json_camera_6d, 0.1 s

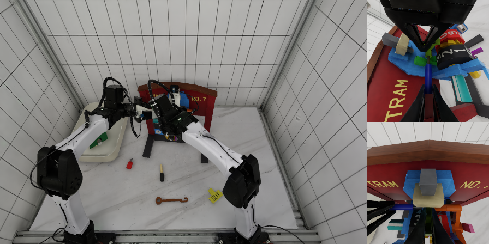R -33 -57 816, 8 -36 93, 100 8 -5, 7. L -121 -59 847, 88 -8 48, -6 96 27, 13. Camera 880, 0 -64 -76
{"right": {"position": [-0.033, -0.057, 0.816], "rotation": [0.062, -0.930, -0.362, 0.995, 0.085, -0.048], "gripper": 0.007}, "left": {"position": [-0.121, -0.059, 0.847], "rotation": [0.478, 0.269, -0.836, -0.063, 0.960, 0.273], "gripper": 0.013}}

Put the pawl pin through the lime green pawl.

{"right": {"position": [-0.033, -0.056, 0.816], "rotation": [0.061, -0.930, -0.362, 0.995, 0.084, -0.049], "gripper": 0.000}, "left": {"position": [-0.118, -0.058, 0.846], "rotation": [0.472, 0.270, -0.839, -0.064, 0.960, 0.272], "gripper": 0.000}}
